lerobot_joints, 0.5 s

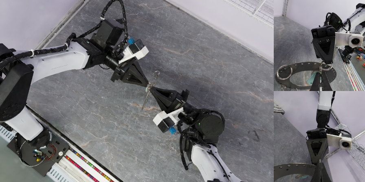R joints 30 123 59 77 -61 -39, 336 62 175, -4 99 10, 63 -6 78, 2. L joints -5 104 59 -6 82 23, 345 106 161, -1 -99 -12, -88 -4 48, 2. Camera 169 7 769, 22 16 -96, 58 -81 0
{"right_j1.pos": 29.9, "right_j2.pos": 122.9, "right_j3.pos": 58.8, "right_j4.pos": 77.4, "right_j5.pos": -61.4, "right_j6.pos": -39.1, "right_grip.pos": 2, "left_j1.pos": -5.4, "left_j2.pos": 104.2, "left_j3.pos": 59.2, "left_j4.pos": -5.9, "left_j5.pos": 81.6, "left_j6.pos": 22.6, "left_grip.pos": 2}

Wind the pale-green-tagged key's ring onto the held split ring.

{"right_j1.pos": 29.9, "right_j2.pos": 123.0, "right_j3.pos": 58.9, "right_j4.pos": 77.2, "right_j5.pos": -60.7, "right_j6.pos": -64.1, "right_grip.pos": 0, "left_j1.pos": -5.5, "left_j2.pos": 105.9, "left_j3.pos": 63.7, "left_j4.pos": -12.8, "left_j5.pos": 80.6, "left_j6.pos": 51.6, "left_grip.pos": 0}
